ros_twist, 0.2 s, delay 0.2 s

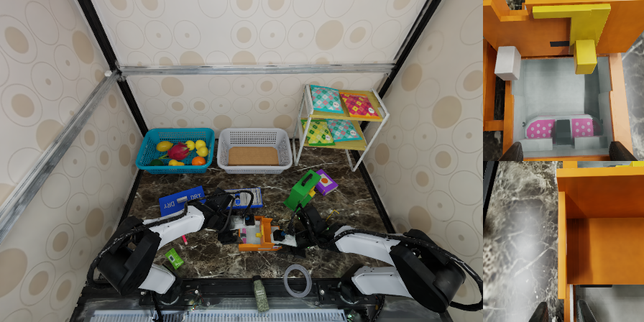R 143 -81 33, -3 71 -70, 100 2 -1, 24. L 192 67 60, -2 -59 -81, -100 3 0, 65. Camera -122 65 875, 64 0 -77, 0 -100 0

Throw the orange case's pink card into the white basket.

right_twist: {linear: {x: 0.000, y: -0.001, z: 0.000}, angular: {x: 0.01, y: 0.01, z: -0.01}}
right_gripper: {position: 0.024}
left_twist: {linear: {x: 0.000, y: 0.000, z: 0.000}, angular: {x: 0.00, y: 0.00, z: 0.00}}
left_gripper: {position: 0.066}
